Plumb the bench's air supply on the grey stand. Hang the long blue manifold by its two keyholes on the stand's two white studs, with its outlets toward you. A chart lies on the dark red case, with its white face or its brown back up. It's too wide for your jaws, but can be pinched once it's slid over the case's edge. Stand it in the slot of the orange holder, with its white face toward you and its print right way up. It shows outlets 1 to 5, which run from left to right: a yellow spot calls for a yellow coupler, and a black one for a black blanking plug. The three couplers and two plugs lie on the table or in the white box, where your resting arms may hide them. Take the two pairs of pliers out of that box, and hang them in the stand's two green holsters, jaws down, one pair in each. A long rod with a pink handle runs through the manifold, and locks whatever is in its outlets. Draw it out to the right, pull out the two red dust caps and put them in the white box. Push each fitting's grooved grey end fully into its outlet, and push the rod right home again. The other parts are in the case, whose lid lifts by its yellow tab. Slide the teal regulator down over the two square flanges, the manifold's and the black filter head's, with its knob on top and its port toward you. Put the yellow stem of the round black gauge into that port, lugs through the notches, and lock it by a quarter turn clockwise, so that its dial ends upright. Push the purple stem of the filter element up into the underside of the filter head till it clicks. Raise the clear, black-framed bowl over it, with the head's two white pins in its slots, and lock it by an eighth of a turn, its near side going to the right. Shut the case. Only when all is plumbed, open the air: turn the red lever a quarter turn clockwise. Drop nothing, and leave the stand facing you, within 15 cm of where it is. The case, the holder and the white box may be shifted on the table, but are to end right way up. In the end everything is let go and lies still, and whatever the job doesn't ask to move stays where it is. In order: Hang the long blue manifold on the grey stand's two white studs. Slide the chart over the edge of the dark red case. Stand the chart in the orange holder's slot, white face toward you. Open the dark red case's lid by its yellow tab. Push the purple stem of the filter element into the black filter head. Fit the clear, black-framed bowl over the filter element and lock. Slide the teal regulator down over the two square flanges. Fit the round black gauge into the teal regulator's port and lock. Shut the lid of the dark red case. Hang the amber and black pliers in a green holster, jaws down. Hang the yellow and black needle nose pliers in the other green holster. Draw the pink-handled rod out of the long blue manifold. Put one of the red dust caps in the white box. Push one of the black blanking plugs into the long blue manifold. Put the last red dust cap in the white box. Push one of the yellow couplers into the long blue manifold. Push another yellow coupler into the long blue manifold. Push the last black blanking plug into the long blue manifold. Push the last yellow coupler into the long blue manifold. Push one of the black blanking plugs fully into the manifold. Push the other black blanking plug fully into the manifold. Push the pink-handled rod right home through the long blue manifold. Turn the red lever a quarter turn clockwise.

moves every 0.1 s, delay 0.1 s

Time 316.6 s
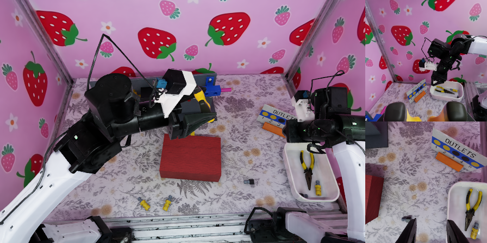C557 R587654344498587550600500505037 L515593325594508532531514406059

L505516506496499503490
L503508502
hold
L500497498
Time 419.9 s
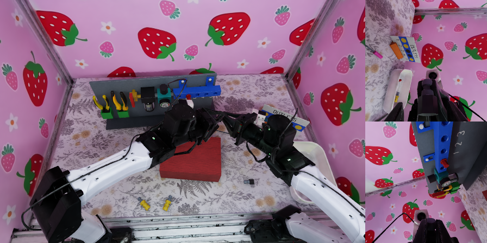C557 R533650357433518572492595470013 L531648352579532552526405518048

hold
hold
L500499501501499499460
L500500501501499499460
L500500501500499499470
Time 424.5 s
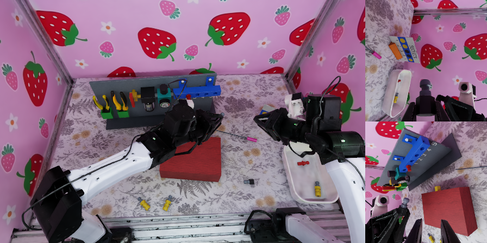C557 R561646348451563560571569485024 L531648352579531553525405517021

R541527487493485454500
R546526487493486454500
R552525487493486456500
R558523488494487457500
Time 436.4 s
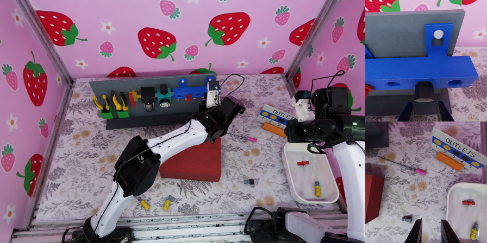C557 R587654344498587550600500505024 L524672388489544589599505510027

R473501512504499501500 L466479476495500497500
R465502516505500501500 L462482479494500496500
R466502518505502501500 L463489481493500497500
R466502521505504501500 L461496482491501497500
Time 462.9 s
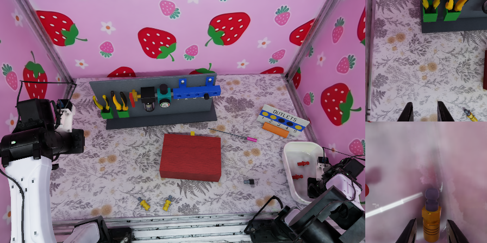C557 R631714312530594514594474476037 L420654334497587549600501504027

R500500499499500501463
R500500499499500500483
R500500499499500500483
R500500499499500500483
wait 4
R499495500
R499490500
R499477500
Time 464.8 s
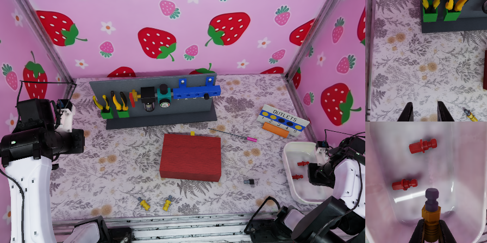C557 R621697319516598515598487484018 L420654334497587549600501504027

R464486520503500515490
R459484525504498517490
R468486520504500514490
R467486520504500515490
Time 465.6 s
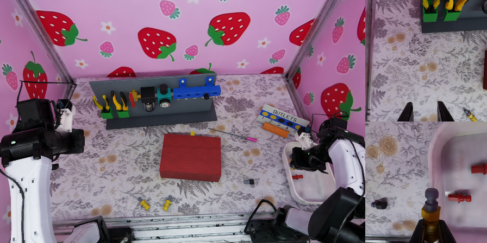C557 R600692332486598516599515492018 L420654334497587549600501504027

R463483521503500516490
R457481526503498518490
R466484521504499515490
R466483521504499516490
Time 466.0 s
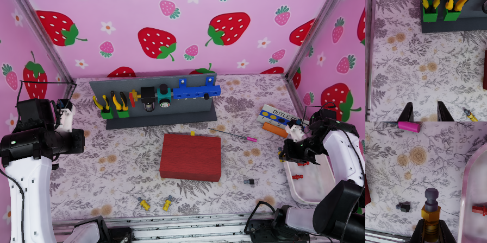C557 R590689339473595516596528496018 L420654334497587549600501504027

R463483522503499517490
R456480527503497519490
R465482521503498516490
R465481521503499516490
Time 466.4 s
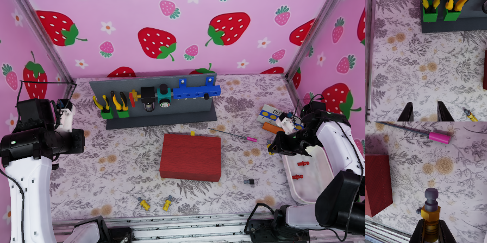C557 R580686344460591515592540499018 L420654334497587549600501504027

R463480522504499517490
R456478527504497519490
R465481522504498516490
R465480524504499515490
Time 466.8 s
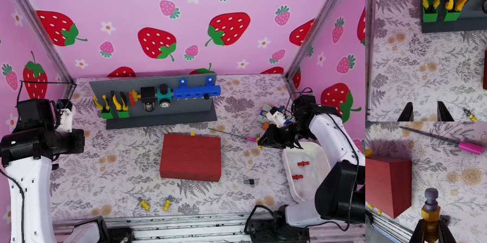C557 R571684350448585513585552501018 L420654334497587549600501504027

R463479525505499516490
R457477530505497517490
R466479525505498514490
R466479525504499513490
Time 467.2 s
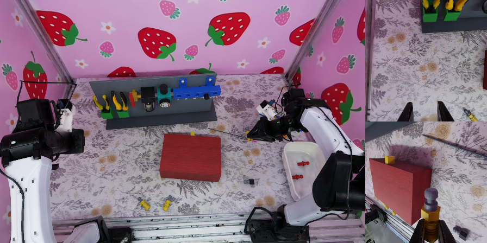C557 R561681356439578512579561504018 L420654334497587549600501504027

R464477525504499512490
R457476529504499513490
R465479524504499511490
R466479524504500509490
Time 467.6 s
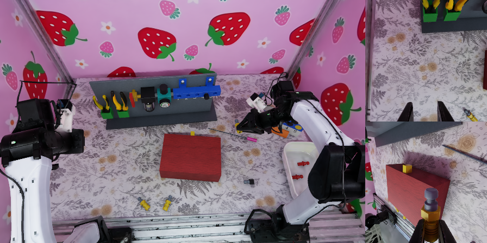C557 R552678361434574511575566506018 L420654334497587549600501504027

R465478525503501507490
R461476528504501506490
R467479523503501505490
R476483525503501505490
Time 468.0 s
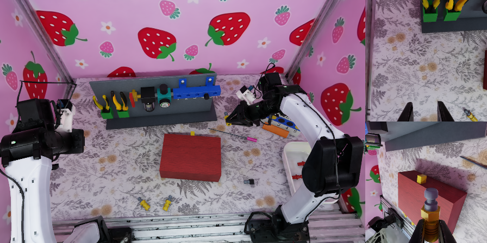C557 R541675368431571511572569507018 L420654334497587549600501504027

R483486526502502504490
R485487526503501503490
R487488520503500503490
R489488516503500503490
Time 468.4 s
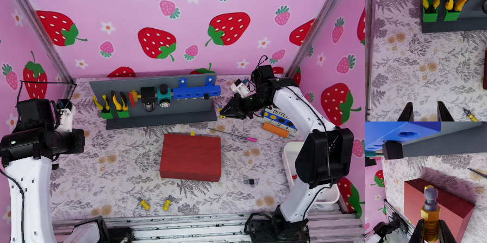C557 R538673375430571512571570506018 L420654334497587549600501504027

R492489514503500502490
R493490513502500502490
R494491512
R494492510
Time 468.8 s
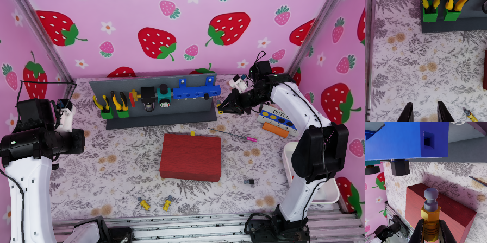C557 R537673380430570514571570506018 L420654334497587549600501504027

R495493509
R495492509
R495492507
R496492504
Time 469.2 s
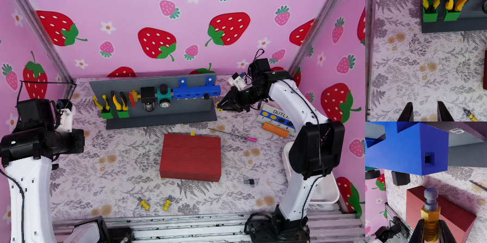C557 R536673382430570513571570506018 L420654334497587549600501504027

R496492502
R496492502
R496492502
R496492502
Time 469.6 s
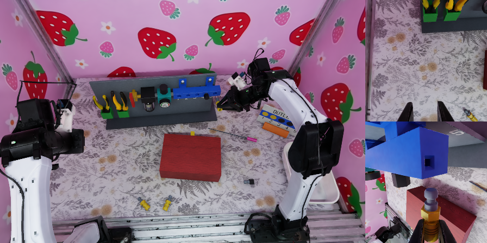C557 R536673382430570513571570506018 L420654334497587549600501504027

R496493502
R496495501
R497496500
R497497500
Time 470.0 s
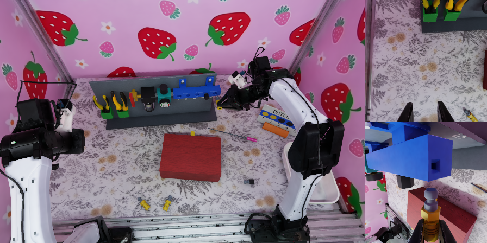C557 R536671383430570514571570507018 L420654334497587549600501504027

R498498500
R499498500
hold
hold
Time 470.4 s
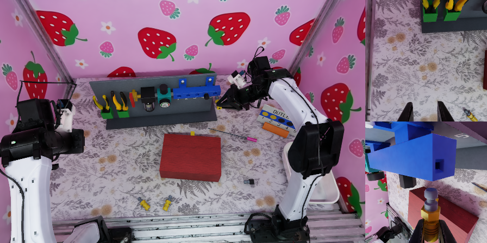C557 R535671382429569514570571507018 L420654334497587549600501504027

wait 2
R498499503
R496500505
R495500507500499501490
R495502506
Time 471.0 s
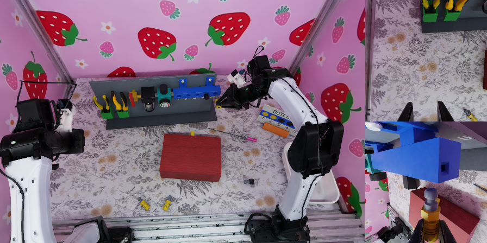C557 R534670383429569514570571508018 L420654334497587549600501504027

R497504504
R499504501
R500502500
R500502500
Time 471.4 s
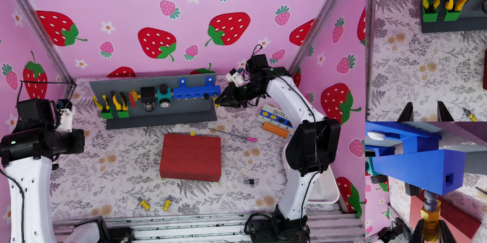C557 R534670385428568514569572508018 L420654334497587549600501504027

R500503499
R500503499
R500503499
R500503498
R500501498
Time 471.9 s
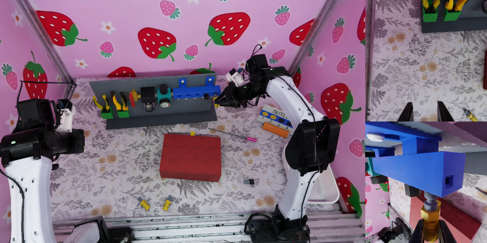C557 R534671385428568513569572508018 L420654334497587549600501504027

hold
hold
hold
hold
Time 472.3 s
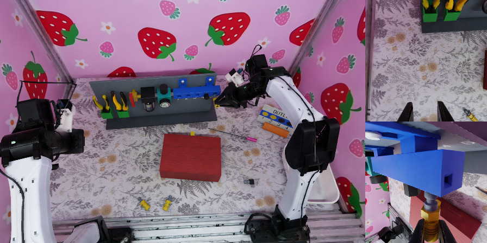C557 R534671385428568513569572507018 L420654334497587549600501504027

hold
R501500502
R501500505
R501500507
R501500509
R501501506
R501501504
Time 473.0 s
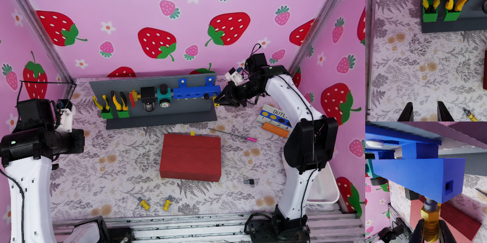C557 R533671386428568513570572507018 L420654334497587549600501504027

R501501504
R501501504
R501501504
R501501504
R501501504
R501501504
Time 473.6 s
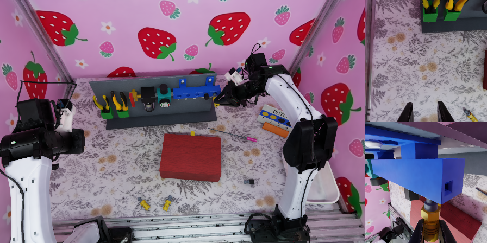C557 R533671386428569512570572507018 L420654334497587549600501504027

R501501504
R501501503
R501501503
R501501503
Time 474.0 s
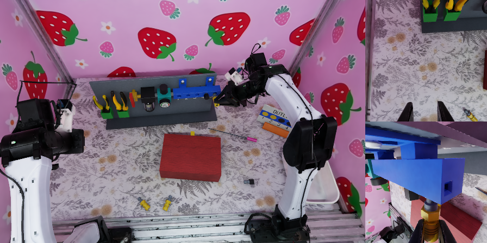C557 R533671386428568512569572507018 L420654334497587549600501504027

R500501503
R500501503
R500501503
R500501503
R500501503
R500501503
R500500503
R501501496
R502501490
R503502484
R504500479
R504489473
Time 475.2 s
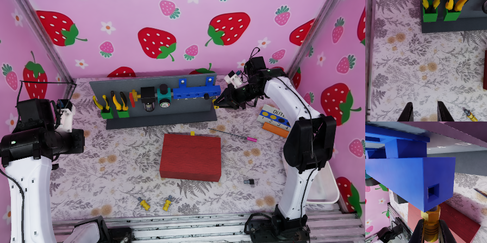C557 R534677385428568511569572506018 L420654334497587549600501504027

R504480471
R503479474
R502483479
R502488482
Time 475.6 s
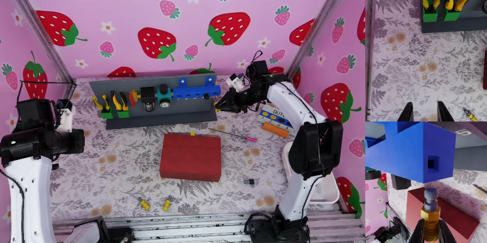C557 R534674382428567515569572509018 L420654334497587549600501504027

R502491482497501499490
R502491481497501499490
R501490485497501499490
R500488492
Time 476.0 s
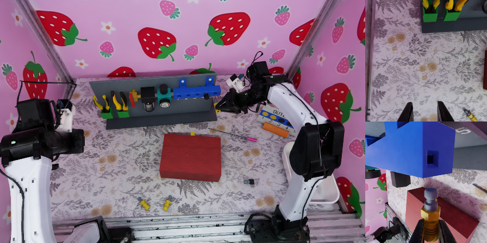C557 R535674381428568515569571509018 L420654334497587549600501504027

R499491498
R500494502497500499490
R500497504496500499490
R500502505495500499490
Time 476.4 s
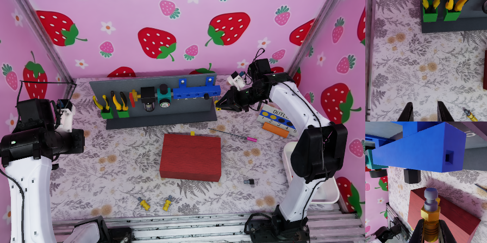C557 R534669382428567517569572511018 L420654334497587549600501504027

R500507502494500499490
R501509499494500499490
R501507497495500499490
R501505497496500499490
